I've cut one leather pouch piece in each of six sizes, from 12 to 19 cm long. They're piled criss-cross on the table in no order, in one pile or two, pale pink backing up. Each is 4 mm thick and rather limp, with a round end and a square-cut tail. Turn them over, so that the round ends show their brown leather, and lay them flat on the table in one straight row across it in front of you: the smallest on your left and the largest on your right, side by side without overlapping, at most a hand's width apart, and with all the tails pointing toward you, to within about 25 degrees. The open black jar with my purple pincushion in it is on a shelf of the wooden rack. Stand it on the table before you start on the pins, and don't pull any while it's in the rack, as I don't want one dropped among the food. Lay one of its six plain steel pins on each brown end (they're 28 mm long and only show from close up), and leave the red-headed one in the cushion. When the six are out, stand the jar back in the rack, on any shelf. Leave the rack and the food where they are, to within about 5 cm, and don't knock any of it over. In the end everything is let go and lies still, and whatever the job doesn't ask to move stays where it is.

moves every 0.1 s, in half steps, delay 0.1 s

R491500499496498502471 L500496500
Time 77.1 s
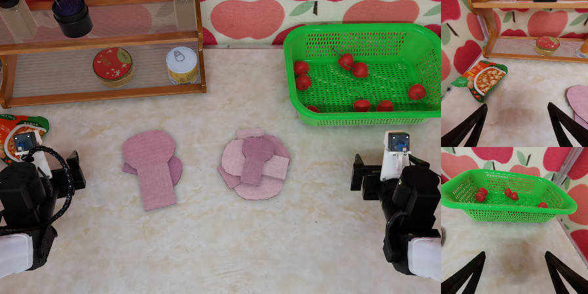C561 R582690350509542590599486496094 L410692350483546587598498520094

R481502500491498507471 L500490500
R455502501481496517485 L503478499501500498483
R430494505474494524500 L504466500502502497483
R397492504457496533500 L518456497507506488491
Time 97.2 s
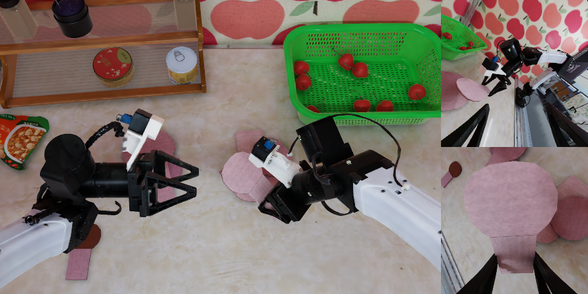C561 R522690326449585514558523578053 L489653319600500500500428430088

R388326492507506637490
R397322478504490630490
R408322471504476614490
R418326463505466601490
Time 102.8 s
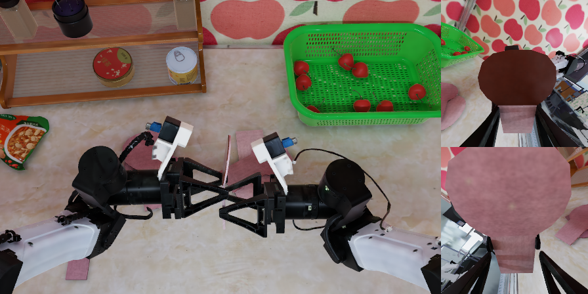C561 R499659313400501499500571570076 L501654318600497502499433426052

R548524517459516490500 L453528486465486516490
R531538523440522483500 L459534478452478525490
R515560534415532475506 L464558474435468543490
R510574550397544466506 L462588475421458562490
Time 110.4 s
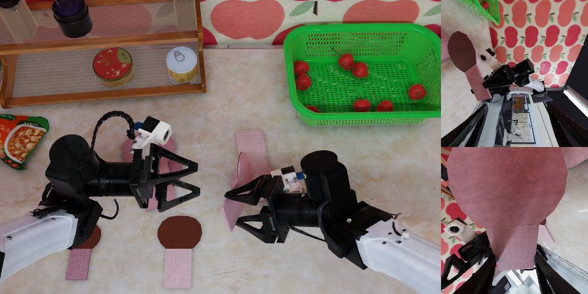C561 R502677316409539517526583451058 L489655321600500499500400500092

R472360465588454559490
R483386469575462547490
R491412476558472532490
R496432484544480524490
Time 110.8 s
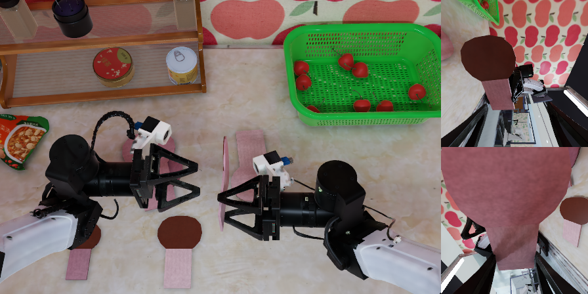C561 R498664312401510506509598482058 L489655321600500499500400500092

R499450490533488515490
R499460495528492512490
R501468498523494509490
R501470498521496508490
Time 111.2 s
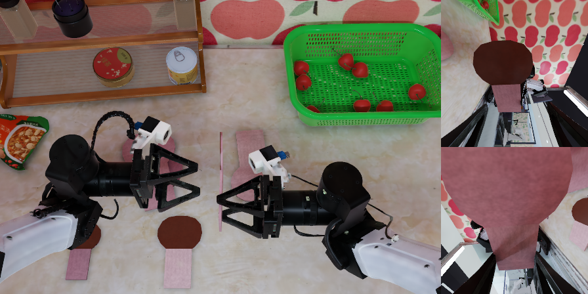C561 R498660310400504501504600491058 L489655321600500499500400500092

R500474500516498507490
R501480503513500505490
R500484504510500503490
R500490504
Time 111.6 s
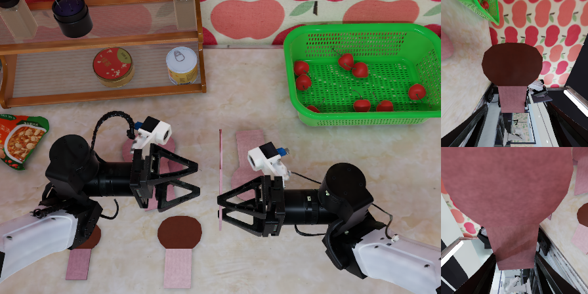C561 R498657310400502499502600497058 L489655321600500499500400500092

R500492504
R500494504
R500496504
hold
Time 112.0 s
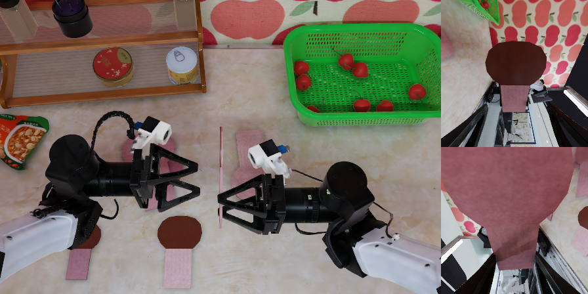C561 R498656310400501499501600500058 L489655321600500499500400500092

hold
hold
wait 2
L509498501502498501500
L518498501503498502500
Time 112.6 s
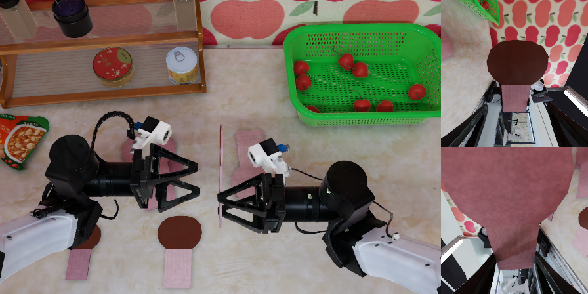C561 R498656310400501499501600500058 L489656321600500499500400501092

L533494503509498505500
L544488505514496504500
L544482505515498502500
L535480504513498501500
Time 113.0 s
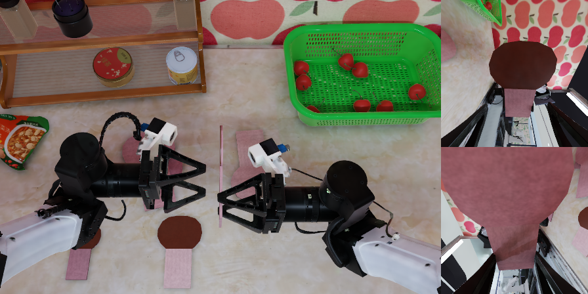C561 R498656310400501499501600500058 L493657321600503500503400500092

L529480506512498500500
L532482505509498501500
L530484504508498498500
L530488504505500499500
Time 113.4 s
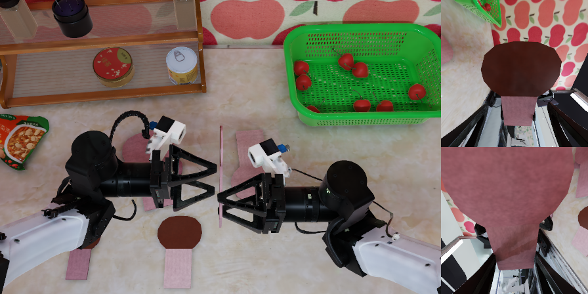C561 R498656310400501499501600500058 L497657321600504501504400497092

L522494506505500499488
L518496506507500497488
L514494504507500497460
L512488503508500498466
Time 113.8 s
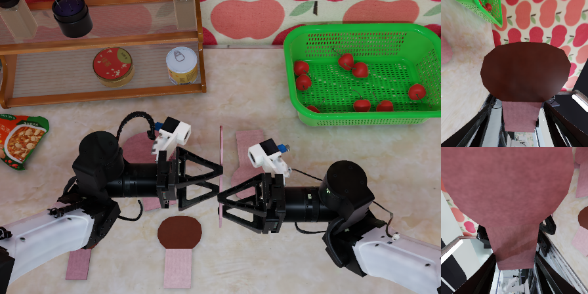C561 R498656310400501499501600499058 L499658322600504502504400498074

L512488500507500497482
R498492499 L510492499504502498492
R499494497 L510492499504502498492
R498494499 L510492499504502498492
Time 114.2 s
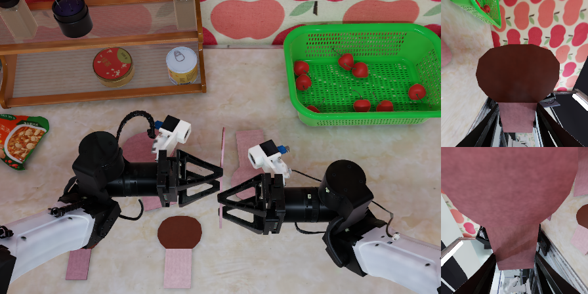C561 R498657310400502499502600498058 L499657322600504502504400496057

R498494499 L510492499
R499494497 L510492499
R499494497503500502524 L507492497
R499494497503500502524 L507492497
R498496496502500501517 L504496498
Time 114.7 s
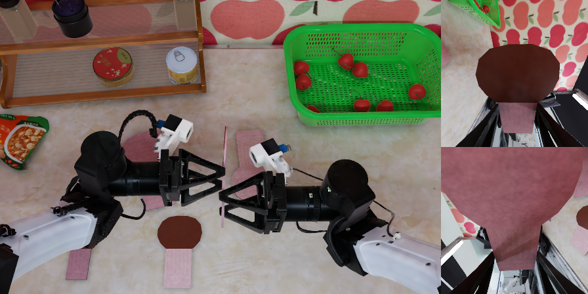C561 R498656311400501500501600500073 L500657321600503501503400495057

R498504496 L491498507
R498508499495500497500 L490500508
R500508500495500497500 L492500505
R513508501495500497500 L484500504
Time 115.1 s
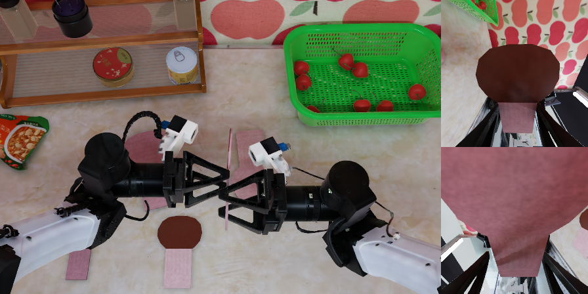C561 R498655310400500499500600502081 L501656321600502500502400494057

R527508502 L476500505
R565506513504506498500 L470508496492496505490
R598508523511510497500 L467516485487496511490
R621508539526518495500 L479536469475492522490
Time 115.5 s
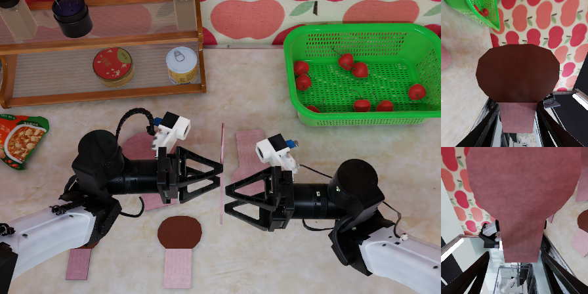C561 R503654313400499503499600504081 L498656323600503504503400495057

R623506548539520493500 L493554461466486533490
R616506551548520489512 L510584455459482557490
R612510550549520487512 L522610448452478576490
R587508538542514488507 L524628444457482603490
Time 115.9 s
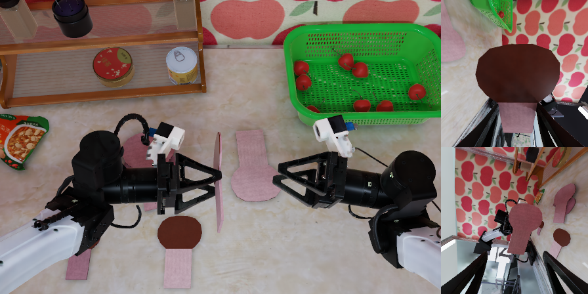C561 R523652323402499520504597524090 L499661320598519509518402508057

R563504528534510490500 L514634445463486620490
R531506514520502493500 L501642444475498639490
R515510506508498495500 L486660438482508652490
R507512504 L465670433488520653490
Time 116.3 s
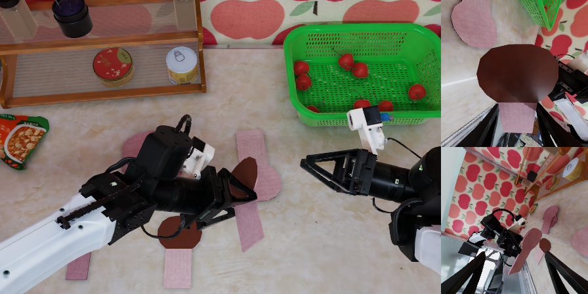C561 R533652328404499527510591540093 L510672315577563508561423519057

R505510503 L445658432495528649490
R505512503 L430642442500530626490
R505512503 L427624454503528604490
R505512503 L425602465502520575490
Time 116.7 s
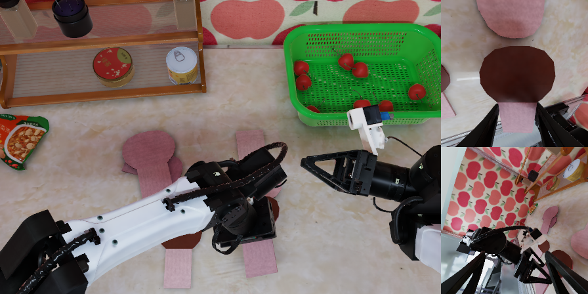C561 R533652328403500526511590542093 L515694308528596500596472508057

R505508503 L437584477501514554490
R502504501 L449556484498508534490
L459540487498506522490
L465526484499504518490
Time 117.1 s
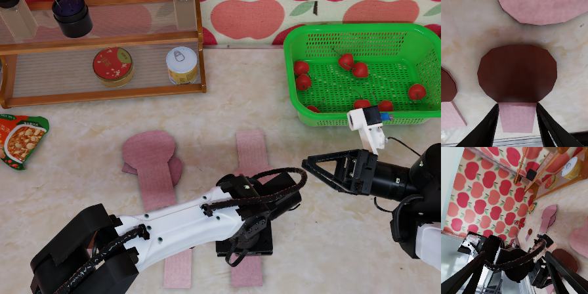C561 R534653328403500525511591540093 L511706306508600501600492502057

L466520482497504517490
L466518480496504519490
L464518479494504518490
L465518477494504518490
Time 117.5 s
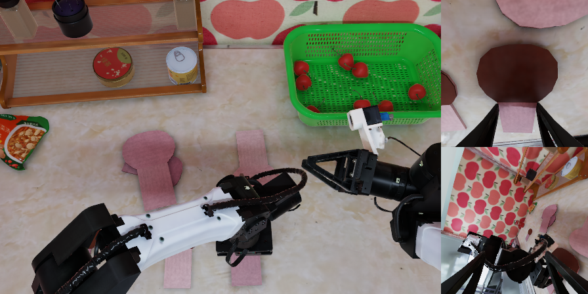C561 R534653328403501525511591540093 L511707307507600502600493502057

L465518477494504518490
L467516478494502515490
L474512482495502513490
L483506490497500510490
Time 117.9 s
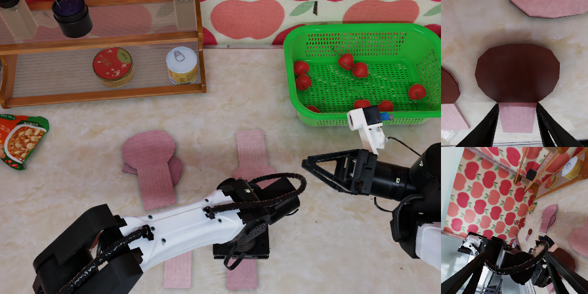C561 R534653328403501525511591540094 L508708305504600501600496501057

L491502495
hold
hold
L503496502
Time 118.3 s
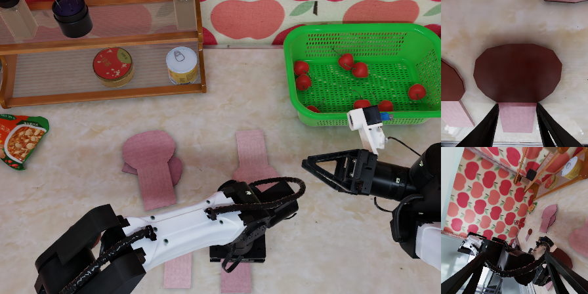C561 R534653328403501525511591540094 L506709304499600499600501500057

L503496502
L503498502
L503496502
L503496502
L503498502
L503498502
L503498502
L503498502499500497530
L503498502499500497530
L503498502499500497520
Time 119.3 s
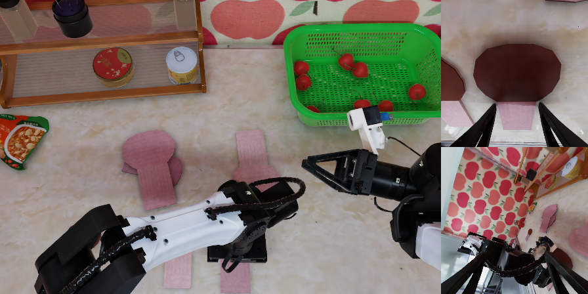C561 R534653328403501525511591540094 L506709304499600499600501500075

L503498502
L503498502
L503498502
L503486502
L504474500
L504442500
L499414497
